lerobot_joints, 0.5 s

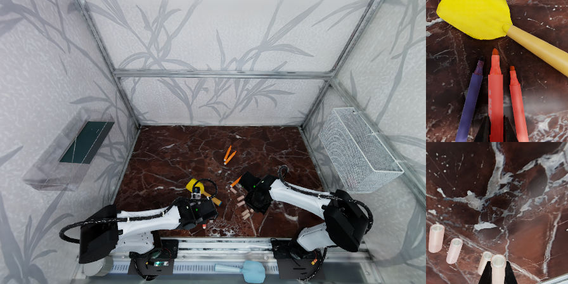R joints 45 85 49 -53 0 83, 166 -140 42, 1 1 -100, -62 -78 -1, 14. L joints -66 71 35 -41 -23 -61, 143 130 47, 43 -3 -90, -6 -100 1, 14. Camera -112 59 884, 63 0 -78, 0 -100 1
{"right_j1.pos": 45.3, "right_j2.pos": 84.7, "right_j3.pos": 49.0, "right_j4.pos": -53.2, "right_j5.pos": 0.1, "right_j6.pos": 83.4, "right_grip.pos": 15, "left_j1.pos": -66.3, "left_j2.pos": 70.8, "left_j3.pos": 34.9, "left_j4.pos": -41.2, "left_j5.pos": -22.7, "left_j6.pos": -60.8, "left_grip.pos": 15}

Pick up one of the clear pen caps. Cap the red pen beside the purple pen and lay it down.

{"right_j1.pos": 38.4, "right_j2.pos": 85.8, "right_j3.pos": 58.5, "right_j4.pos": -53.8, "right_j5.pos": -5.0, "right_j6.pos": 73.0, "right_grip.pos": 0, "left_j1.pos": -59.5, "left_j2.pos": 67.1, "left_j3.pos": 40.5, "left_j4.pos": -40.8, "left_j5.pos": -11.0, "left_j6.pos": -50.7, "left_grip.pos": 0}
